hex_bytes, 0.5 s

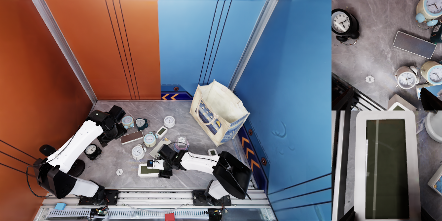R -36 857 260, -49 87 0, -2 -2 100, 68. L -289 690 380, -16 97 20, 77 0 64, 94. Camera 901, 0 76 65, 100 0 0

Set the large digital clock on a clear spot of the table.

7A67FE8977FC80B7FFB57800800800800800800000
